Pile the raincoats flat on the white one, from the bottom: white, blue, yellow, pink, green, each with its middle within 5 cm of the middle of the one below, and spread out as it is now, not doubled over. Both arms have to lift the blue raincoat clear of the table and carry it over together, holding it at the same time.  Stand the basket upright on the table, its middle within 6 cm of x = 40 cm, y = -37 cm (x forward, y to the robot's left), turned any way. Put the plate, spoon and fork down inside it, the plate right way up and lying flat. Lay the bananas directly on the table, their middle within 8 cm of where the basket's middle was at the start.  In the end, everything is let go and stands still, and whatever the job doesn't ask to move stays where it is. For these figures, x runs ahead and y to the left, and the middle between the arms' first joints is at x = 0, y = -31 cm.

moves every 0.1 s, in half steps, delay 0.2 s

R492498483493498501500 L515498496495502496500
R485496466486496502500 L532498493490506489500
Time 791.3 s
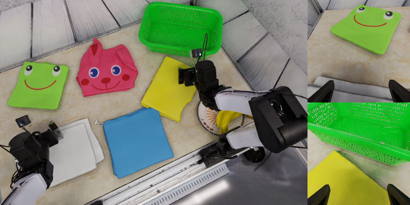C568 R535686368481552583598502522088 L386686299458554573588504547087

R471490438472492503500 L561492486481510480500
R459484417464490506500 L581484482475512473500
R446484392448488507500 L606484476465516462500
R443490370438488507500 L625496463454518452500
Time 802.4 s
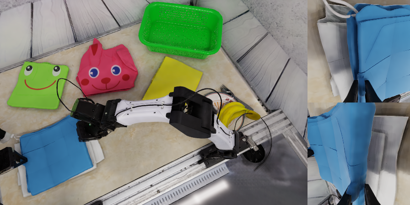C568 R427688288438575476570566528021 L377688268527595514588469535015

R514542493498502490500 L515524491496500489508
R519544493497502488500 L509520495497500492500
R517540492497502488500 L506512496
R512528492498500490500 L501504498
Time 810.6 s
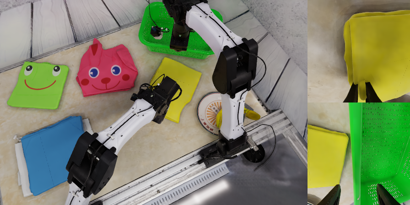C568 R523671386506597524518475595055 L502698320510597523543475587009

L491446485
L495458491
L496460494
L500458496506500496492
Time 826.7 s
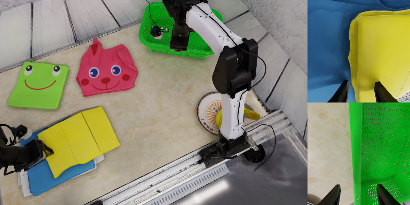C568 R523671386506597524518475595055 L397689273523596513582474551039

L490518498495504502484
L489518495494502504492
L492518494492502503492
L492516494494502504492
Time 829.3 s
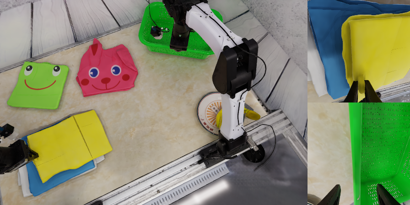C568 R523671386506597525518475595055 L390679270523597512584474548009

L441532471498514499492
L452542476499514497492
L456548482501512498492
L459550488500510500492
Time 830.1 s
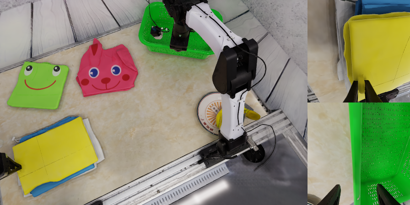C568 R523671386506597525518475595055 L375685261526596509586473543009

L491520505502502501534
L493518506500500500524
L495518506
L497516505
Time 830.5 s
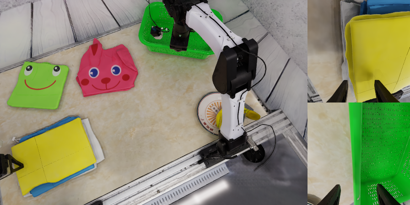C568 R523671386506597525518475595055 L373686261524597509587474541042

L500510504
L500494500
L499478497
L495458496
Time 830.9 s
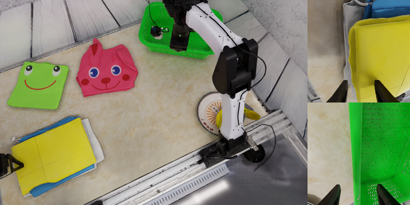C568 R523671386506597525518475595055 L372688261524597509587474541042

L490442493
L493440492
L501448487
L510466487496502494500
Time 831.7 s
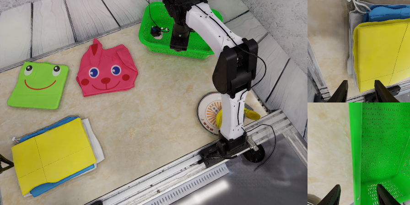C568 R523671386506597525518475595055 L369679261523597510587475542042

L504490495
L502492496
L502494496
L501496498
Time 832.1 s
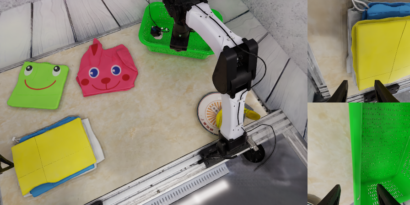C568 R523671386506597525518475595055 L370678260524597509587474541042

hold
hold
hold
hold
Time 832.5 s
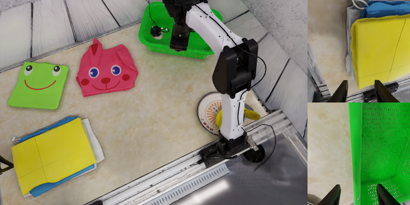C568 R523671386506597525518475595055 L370678260525596509587474542042

L510494516502494501500
L523488531501488503500
L547486557499476502500
L567484579500468504500
L586488599500450504500
L595494610501436503500
L597500619503426503500
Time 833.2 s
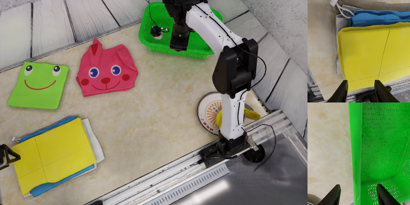C568 R523671386506597525518475595055 L377676268522597508585476547042

L594502625503422503500
L594502627503418503500
L589500627503416503500
L585500627505414504500
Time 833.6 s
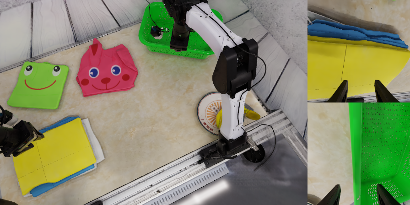C568 R523671386506597525518475595055 L395675286517598511571480567042

L578502633506412505500
L578508633507410503500
L580510633507408503500
L579520631508410502500
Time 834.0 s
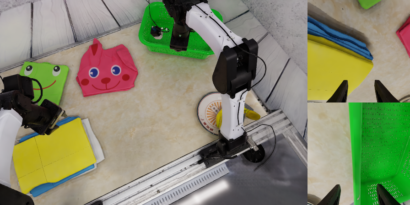C568 R523671386506597525518475595055 L413675305511598516547481586042

L579528629508414502500
L575550620508426502500
L573564615508438502500
L562568599507448503500
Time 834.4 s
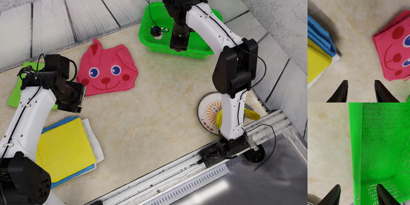C568 R523671386506597525518475595055 L428677325504598520515480597042

L554566589507456503500
L539550569507466503500
L528538555508472502500
L512524532505480503500
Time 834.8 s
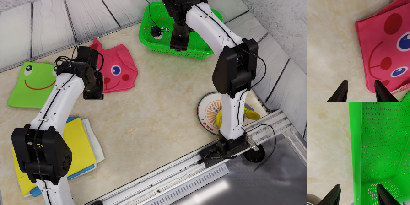C568 R523671386506597525518475595055 L440688339499598522495478598042

L503516521505486503500
L499512513503490503500
L499512513503492503500
L499512511503494503500
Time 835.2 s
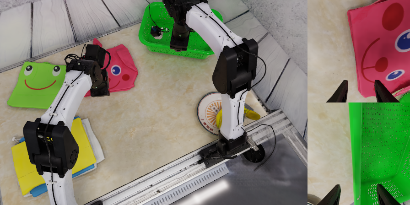C568 R523671386506597525518475595055 L443690343497597523488477597042

L500516509
L501516507
L503510503
L503504503
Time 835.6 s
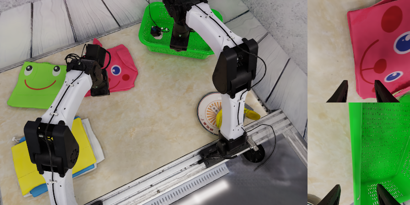C568 R523671386506597525518475595055 L442691344496597523486476596042

hold
hold
hold
hold
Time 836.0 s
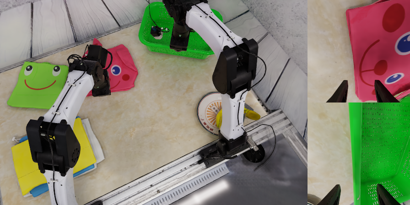C568 R523671386506597525518475595055 L443692345495597524485476596042

hold
L500518500
L502538501498498499500
L502554501
L502566496
L500552496
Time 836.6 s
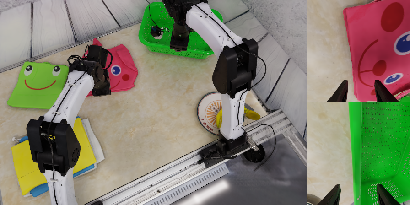C568 R523671386506597525518475595055 L443693346495597525485475596042

L501530498
L502514501501500498460
L501514494498500499460
L501516489496500498481
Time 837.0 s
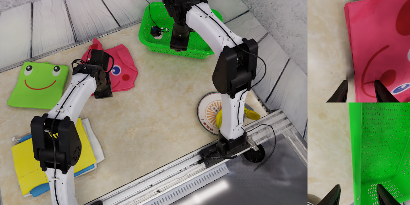C568 R523671386506597525518475595055 L443699346495597525484475595031

L500516487494500499492
L501516487494500499492
L500516487494500499492
L500502485
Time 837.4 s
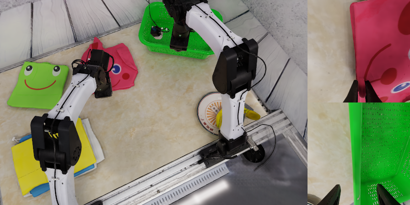C568 R523671386506597525518475595055 L443699347495597526484474595009

L503488479496502500492
L504466473
L505444465498502499492
L505434460
L506424463
L504436473
L503454479
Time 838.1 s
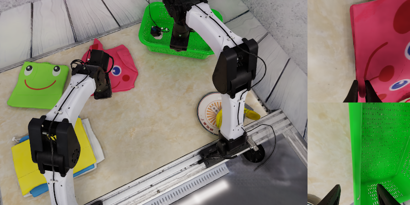C568 R523671386506597525518475595055 L443696344495597525484475595009

L503466484
L502468486
L503468488
L502466490
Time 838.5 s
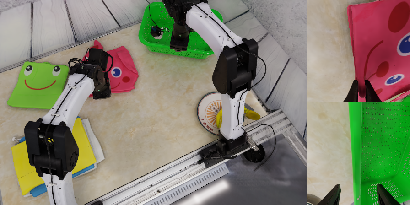C568 R523671386506597525518475595055 L443693342495597524484475596009

L502470490
L501476494
L502488496
hold
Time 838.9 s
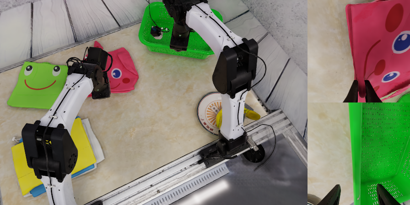C568 R523671386506597525518475595055 L443689341495597525484475595009

L502506501
L502506501
L502506501
L502506501
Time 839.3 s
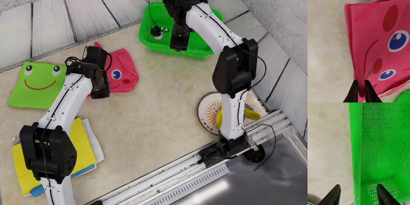C568 R523671386506597525518475595055 L443688341495597525485475595009

L501504503
L501502503
L500502504
L501502503
L501502503
L501502503
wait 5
L499492482494502499492
L497482463487506499492
L492464437479514497492
L485446409470520497492
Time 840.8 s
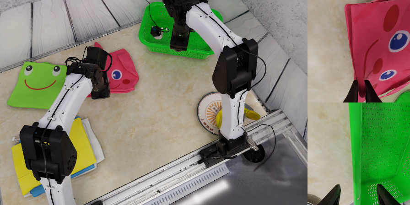C568 R523671386506597525518475595055 L443688340496597524484476596009

L477430392466526498492
L467424386465530499492
L458430381470534499492
L451438381473538501492
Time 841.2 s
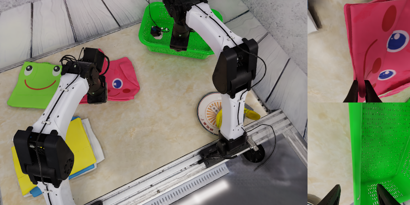C568 R523671386506597525518475595055 L443684330499599512492488599009

L446448378481540502492
L442458381488542503492
L438466386493544501492
L434470395496544500492
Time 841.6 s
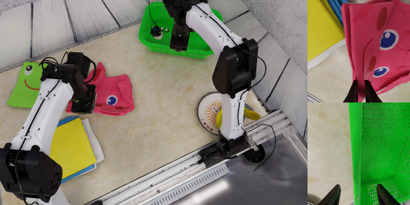C568 R523671386506597525518475595055 L436676314500600501507499600009

L429468406497544501492
L431466411499544502492
L428466412499544502492
L428468407497544503492
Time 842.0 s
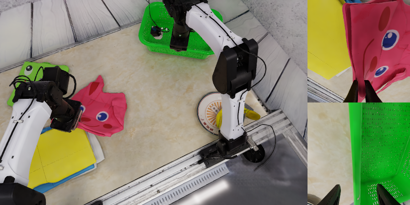C568 R523671386506597525518475595055 L425672298501600500524500597009

L424478408495544502492
L422488407492544503492
L420496406492544503492
L420496406492542503492
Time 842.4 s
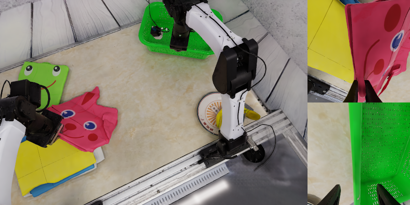C568 R523671386506597525518475595055 L413667287501600502539498592009

L420498410495542502492
L420502415495542502492
L424518421495540502492
L430532428497538501492
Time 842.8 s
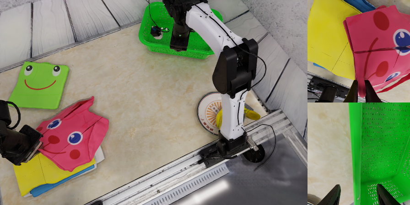C568 R523671386506597525518475595055 L399668274501600502551498586009

L437544440503536497492
L440546453511532494492
L448546465517530492492
L453548474518528490492
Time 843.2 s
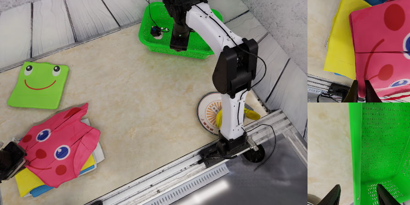C568 R523671386506597525518475595055 L388673262504600501560497580009

L460548482516526490492
L464548483516522490492
L477532492511518494492
L488516497507514499492
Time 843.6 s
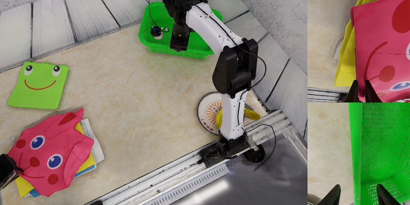C568 R523671386506597525518475595055 L380680257510599508565487575009

L495506502504512500534
L497506501503508499534
L500506500501506498524
L500506500
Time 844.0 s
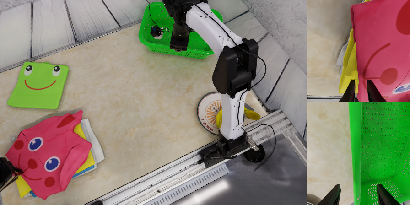C568 R523671386506597525518475595055 L378683256512599511568484571030

L500506500
hold
L499490497
L497476497
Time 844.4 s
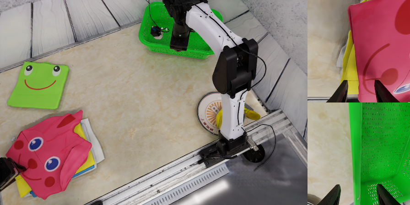C568 R523671386506597525518475595055 L378683256512599511570483570042

L494454493
L490436493
L493436492
L501444489
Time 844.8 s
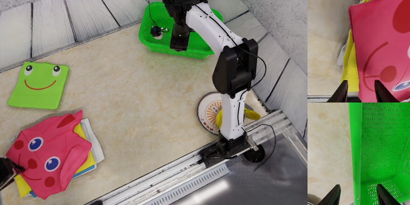C568 R523671386506597525518475595055 L377681256513599511570483569042

L508464488
L509474491
L505482494
L502484496
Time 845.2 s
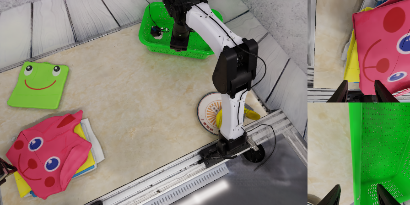C568 R523671386506597525518475595055 L376675255513599511570483569042

L499484497
L499484497
L498486499
L501490498
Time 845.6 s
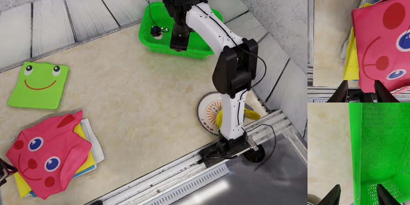C568 R523671386506597525518475595055 L377674255514598511570483569042

L501492498
L501494498
L498496499
hold
